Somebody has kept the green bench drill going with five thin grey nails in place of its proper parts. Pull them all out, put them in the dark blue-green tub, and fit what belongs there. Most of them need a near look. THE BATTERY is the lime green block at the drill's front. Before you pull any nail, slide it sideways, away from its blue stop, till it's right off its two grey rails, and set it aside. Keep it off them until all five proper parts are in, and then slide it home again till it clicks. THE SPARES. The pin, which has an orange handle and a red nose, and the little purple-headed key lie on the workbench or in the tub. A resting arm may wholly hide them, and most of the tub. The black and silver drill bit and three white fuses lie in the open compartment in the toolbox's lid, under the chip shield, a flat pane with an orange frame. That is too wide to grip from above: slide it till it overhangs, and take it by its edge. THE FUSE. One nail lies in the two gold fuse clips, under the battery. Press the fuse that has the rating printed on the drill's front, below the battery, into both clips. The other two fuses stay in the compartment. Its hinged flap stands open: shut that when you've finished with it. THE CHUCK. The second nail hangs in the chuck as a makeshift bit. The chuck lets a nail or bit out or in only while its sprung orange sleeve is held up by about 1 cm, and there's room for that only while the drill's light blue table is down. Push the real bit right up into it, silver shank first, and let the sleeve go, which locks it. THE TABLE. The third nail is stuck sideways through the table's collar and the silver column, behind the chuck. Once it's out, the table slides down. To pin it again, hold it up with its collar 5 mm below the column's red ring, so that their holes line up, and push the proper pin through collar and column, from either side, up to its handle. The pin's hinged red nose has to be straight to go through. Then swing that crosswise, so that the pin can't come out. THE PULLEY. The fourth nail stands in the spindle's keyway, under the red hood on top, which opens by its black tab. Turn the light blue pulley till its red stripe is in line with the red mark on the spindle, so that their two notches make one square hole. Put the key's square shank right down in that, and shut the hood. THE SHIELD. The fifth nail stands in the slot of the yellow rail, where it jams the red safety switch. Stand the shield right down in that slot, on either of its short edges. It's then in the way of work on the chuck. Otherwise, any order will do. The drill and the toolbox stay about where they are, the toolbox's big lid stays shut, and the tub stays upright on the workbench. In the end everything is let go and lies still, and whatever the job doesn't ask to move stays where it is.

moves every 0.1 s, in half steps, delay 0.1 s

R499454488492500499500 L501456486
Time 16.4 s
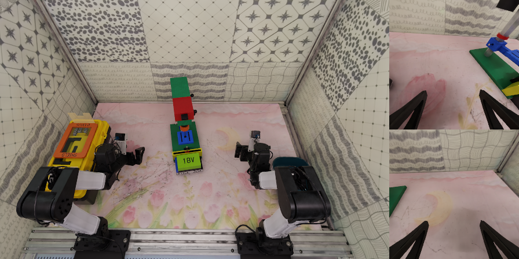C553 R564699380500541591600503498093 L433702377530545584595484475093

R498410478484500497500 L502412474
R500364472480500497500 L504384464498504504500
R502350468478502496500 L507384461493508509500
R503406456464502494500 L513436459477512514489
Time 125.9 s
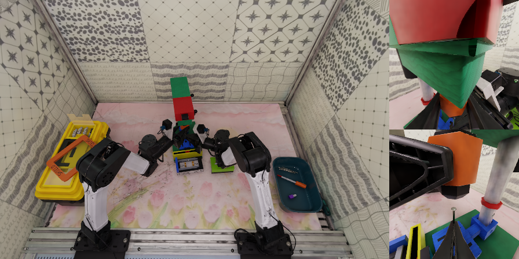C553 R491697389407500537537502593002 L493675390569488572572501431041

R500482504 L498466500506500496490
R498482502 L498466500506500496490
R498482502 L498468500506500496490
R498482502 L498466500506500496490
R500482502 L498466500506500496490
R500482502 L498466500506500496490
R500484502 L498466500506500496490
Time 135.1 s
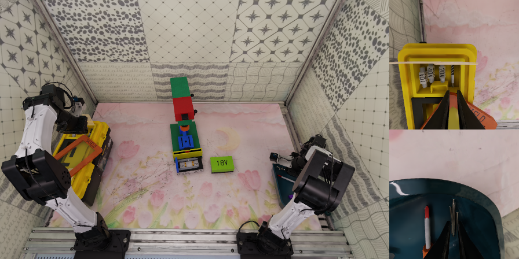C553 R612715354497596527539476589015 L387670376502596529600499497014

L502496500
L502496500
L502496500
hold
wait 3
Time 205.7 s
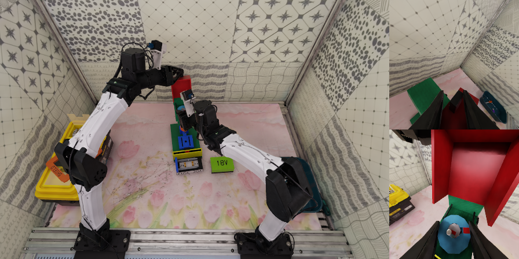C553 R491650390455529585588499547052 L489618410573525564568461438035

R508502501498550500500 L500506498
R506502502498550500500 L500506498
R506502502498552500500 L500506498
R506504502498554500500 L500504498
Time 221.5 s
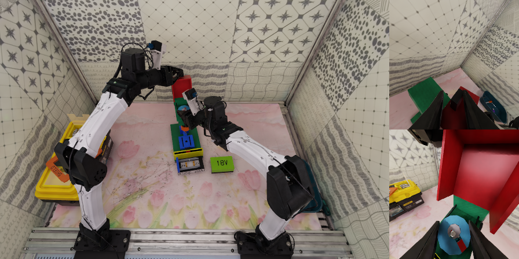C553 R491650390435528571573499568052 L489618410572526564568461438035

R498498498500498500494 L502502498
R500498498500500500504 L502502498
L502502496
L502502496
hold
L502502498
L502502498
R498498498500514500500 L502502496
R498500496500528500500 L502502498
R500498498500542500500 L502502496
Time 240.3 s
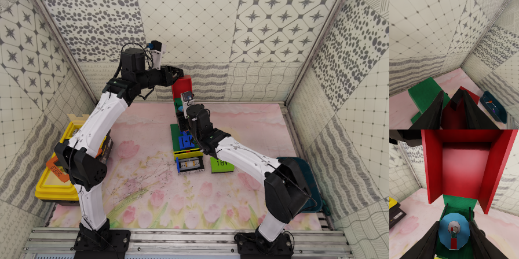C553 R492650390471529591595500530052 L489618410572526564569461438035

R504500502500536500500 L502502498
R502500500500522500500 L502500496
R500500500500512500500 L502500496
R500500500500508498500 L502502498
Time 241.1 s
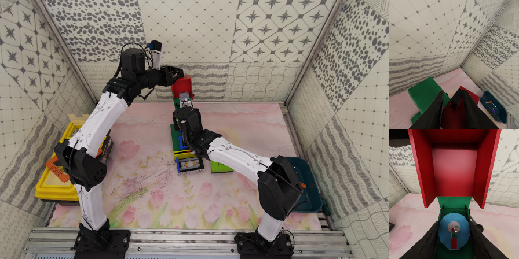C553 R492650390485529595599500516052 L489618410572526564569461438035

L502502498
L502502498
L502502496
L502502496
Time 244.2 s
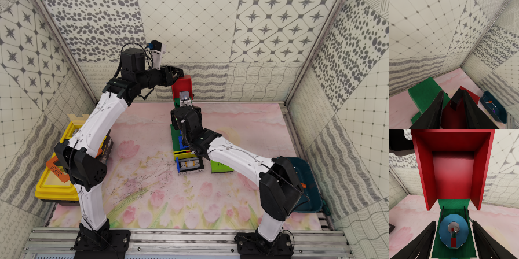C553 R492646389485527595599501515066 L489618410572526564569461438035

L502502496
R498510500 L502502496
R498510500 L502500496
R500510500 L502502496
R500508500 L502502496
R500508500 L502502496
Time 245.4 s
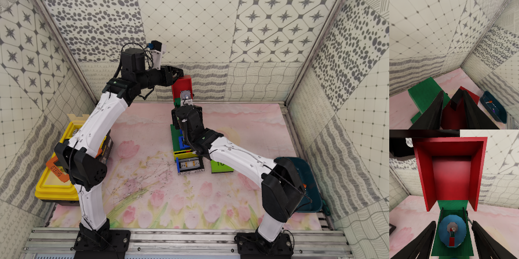C553 R493646389485527595599501515047 L489618410572526564569461438035

R500502500500500500460 L502502496
R498500502500500500473 L502502496
R498500502500500500485 L502502496
R498500502500500500495 L502502496
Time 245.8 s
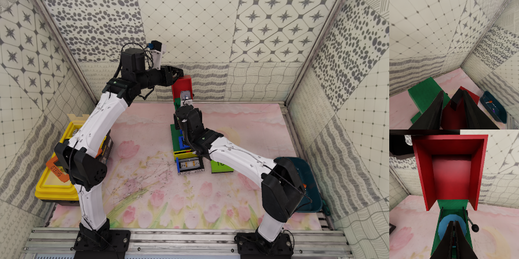C553 R493646389485527595599501515006 L489618410572526564569461438035

R498500500500500500495 L502502496
R498500500500500500495 L502502496
L502502496
L502502496
L502502496
L502502496
L502500496
L502502496
L502502496
R494488500 L502502496
R490478499 L502502496
R494462502500494500495 L502502496
R498448506502490500495 L502502496
R498438504502484502495 L504502496
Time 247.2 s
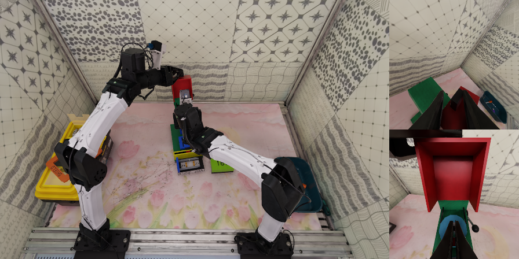C553 R492645389484529594599500517006 L489618410572526564569461438035

R498434502502480502495 L502502498
R500424500504478502495 L502502496
R500412500506478504495 L502502496
R500400498510476505495 L502502496
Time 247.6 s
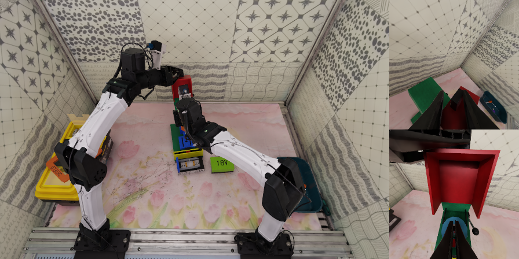C553 R491642389477535591597497525006 L489618410572526564569461438035

R500396496511476507495 L502502496
R502410496513482509495 L502502496
R502424494513488509495 L502502496
R504438494513492509495 L502502496
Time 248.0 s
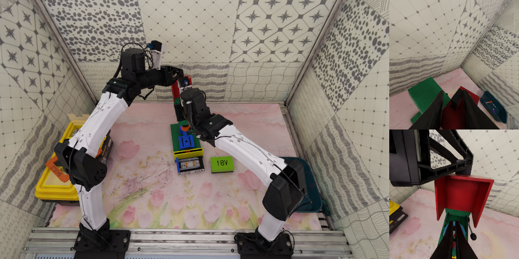C553 R491636390470535589594498533006 L489618410572526564569461438035

R504442494513494507495 L502502496
R531458486510494501495 L502500496
R557470478508492495495 L502502496
R578492471503490490495 L504502496
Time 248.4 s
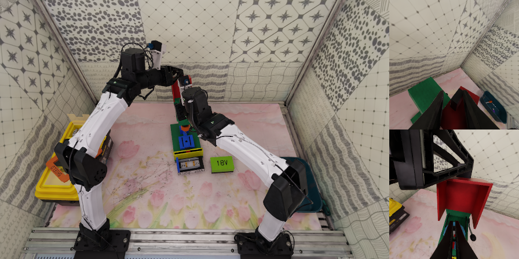C553 R493634389467534588593498536006 L489618410572526564569461438035

R562502476501494488495 L502502496
R565528478495494480495 L502502496
R558544474493490478495 L502502496
R568562465488486475495 L502502496
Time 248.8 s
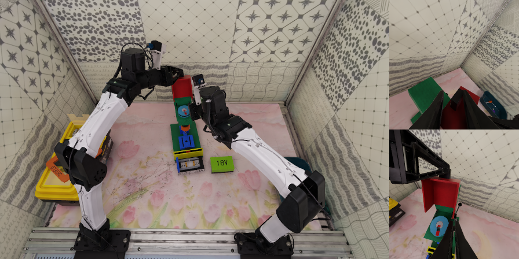C553 R504634386467535588593493537006 L489618410572526564569461438035

R554544472493488480495 L502502496
R554532470495488480495 L502502496
R554534468495486480495 L504502496
R568548463490486477495 L502502496
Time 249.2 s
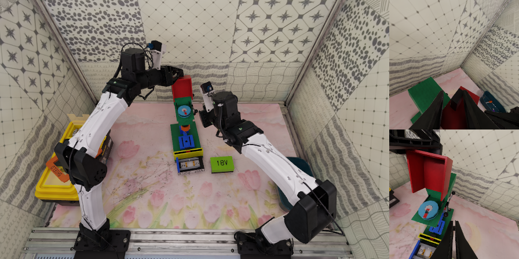C553 R514639383468541585590486541006 L489618410572526564569461438035

R552540470493488480495 L502502496
R550540468493486480495 L502502496
R552546466491484479495 L502502496
R566556461488484477495 L502502496
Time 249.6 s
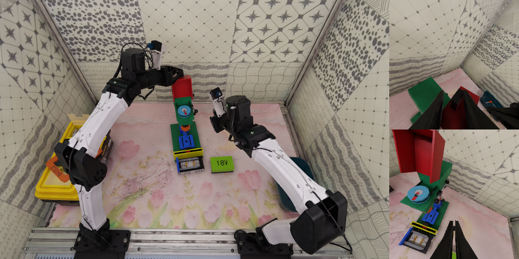C553 R525644380469546583587479544006 L489618410572526564569461438035

R550542468491488483495 L502502496
R546544467491486483495 L502502496
R550548467491484481495 L502502496
R566558461488484477495 L502502496
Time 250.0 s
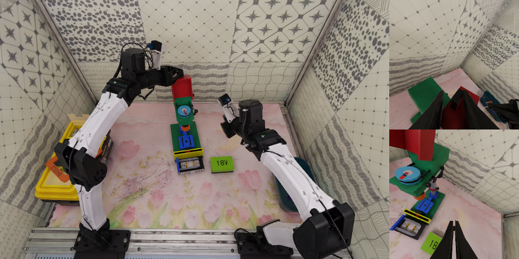C553 R535649377470551581584473548006 L489618410572526564569461438035

R550546467491488481495 L502502496
R544544465491484483495 L502502496
R548546463491484481495 L502502496
R563556460489484479495 L502502496
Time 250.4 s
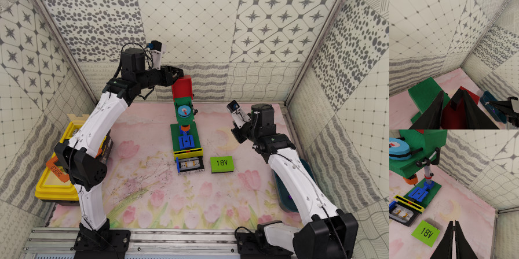C553 R545654374473556578580467551006 L489618410572526564569461438035

R546546465489486483495 L502502496
R542546463489482483495 L502502496
R546550463489482483495 L502502496
R559558458487482481495 L502502496
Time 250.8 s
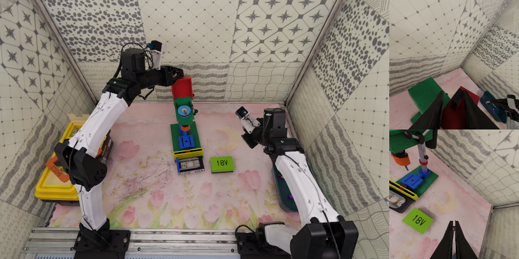C553 R555659372476561575575462554006 L489618410572526564569461438035

R542548463489484485495 L502502496
R538548463489482485495 L502502496
R541550461489480483495 L502502496
R557556456487482481495 L502502496
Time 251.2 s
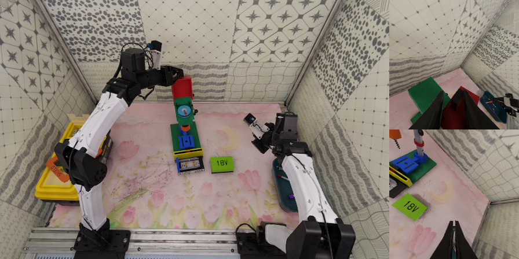C553 R566665368480566572569457558006 L489618410572526564569461438035

R539548461489484487495 L502502498
R535550461487482487495 L502502496
R539554461487480485495 L502502496
R553560458485482483495 L502502496
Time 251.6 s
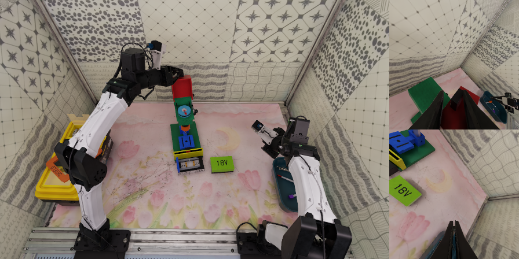C553 R576669365484569570563452561006 L489618410572526564569461438035

R536556465485484489495 L504502496
R532560466483482489495 L502502496
R538562463485482489495 L502500496
R555568458483482487495 L502502496
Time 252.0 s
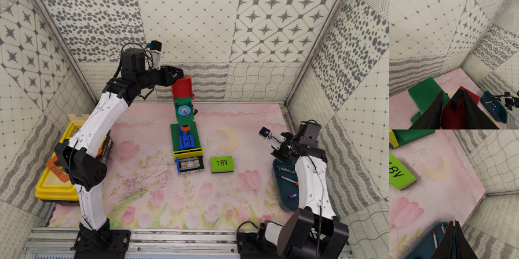C553 R586674362489573568556448565006 L489618410572526564569461438035

R536558463485484491495 L502500496
R530556466485482491495 L502502496
R532558464485482491495 L502502496
R545568461485482489495 L502502496
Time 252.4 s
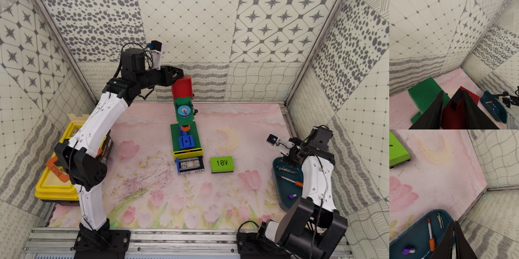C553 R596679359494576564549446569006 L489618410572526564569461438035

R538588463485484491495 L502502496
R522598470488484495495 L502500496
R505586482492486497495 L502502496
R499578488496490500495 L502502496
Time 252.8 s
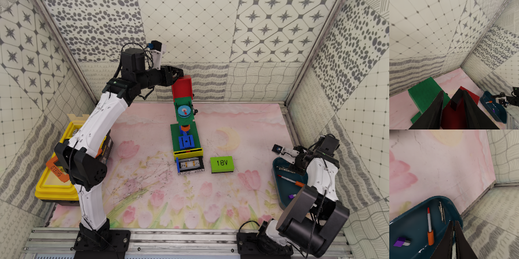C553 R604692354495581558543449574006 L489618410572526564569461438035

R494566494500492500495 L502502498
R492564495498494502495 L502500496
R490558495498494504495 L502502496
R490548495498496504495 L502500496
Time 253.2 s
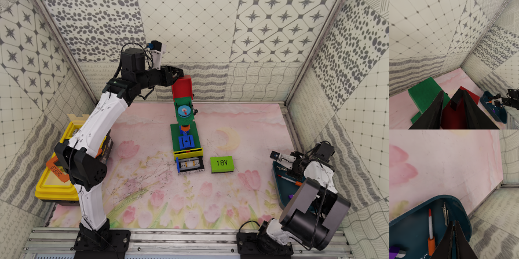C553 R605700354496581558541448575006 L489618410572526564569461438035

R487538493498496504495 L502502496
R485536491498496506495 L504502496
R485536489496496506495 L502502496
R483540487495496508495 L502500496
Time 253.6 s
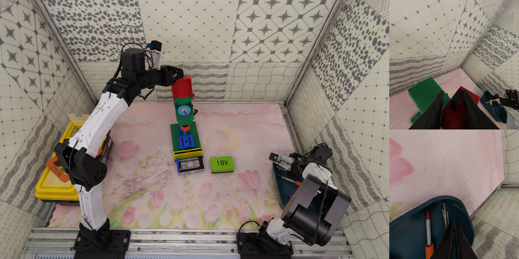C553 R605703355497580560540446574006 L489618410572526564569461438035

R481540485495498508495 L502502496
R481538485495498508495 L502500496
R481536485495498508495 L502502496
R483530487495498508495 L504502496
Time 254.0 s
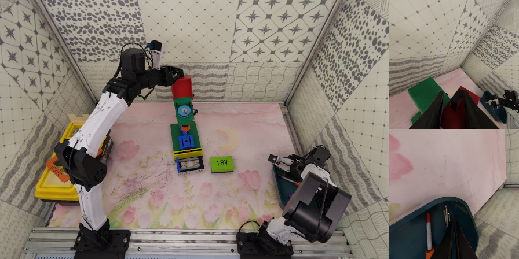C553 R605706355497580560540446574006 L489618410572526564569461438035

R481526485495498508495 L502502496
R481522483495498508495 L502500496
R479524483493498511495 L502502498
R479522483493496511514 L502500496
